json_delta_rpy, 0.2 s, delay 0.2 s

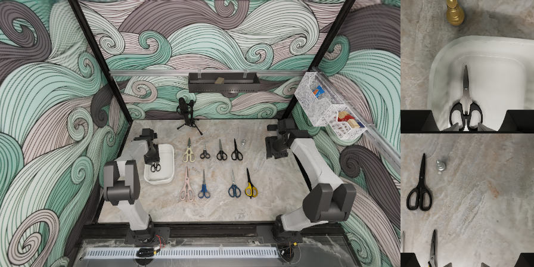R 317 -312 156, 40 0 -92, 1 -100 0, 41. L 350 322 48, 30 6 -95, 19 -98 0, 28. Camera -124 62 878, 65 -1 -76, -1 -100 0

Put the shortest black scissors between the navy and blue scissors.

{"right": {"grip": 0.54}, "left": {"position": {"x": 1.1, "y": 0.1, "z": -4.1}, "rotation": {"roll": 0.0, "pitch": 0.5, "yaw": -0.1}}}
